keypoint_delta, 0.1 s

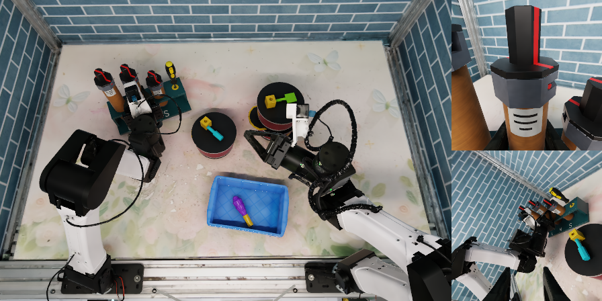R 51 626 288, -85 1 53, 28 85 44, 34. L -260 740 474, -36 2 93, 93 1 36, 38. Camera 845, -1 93 37, 100 1 0

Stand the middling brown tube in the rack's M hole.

R500500500499496498501504502 L503507500489496497499496498
